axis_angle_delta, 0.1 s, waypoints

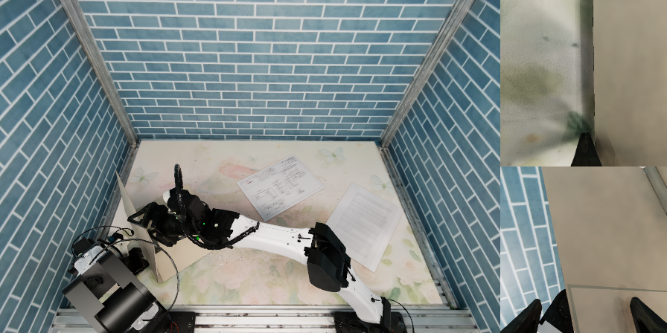R 200 337 231, 12 94 -33, -5 -33 -94, 81. L 173 383 17, 39 -31 -87, 47 -74 47, 0. Camera -130 55 896, 63 -1 -78, 0 -100 1

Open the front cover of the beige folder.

right position: 0.3 0.0 0.1; rotation: -0.94 -0.27 -0.22 0.6; gripper: 8.0
left position: 0.0 0.2 0.1; rotation: 0.61 0.68 0.41 1.5
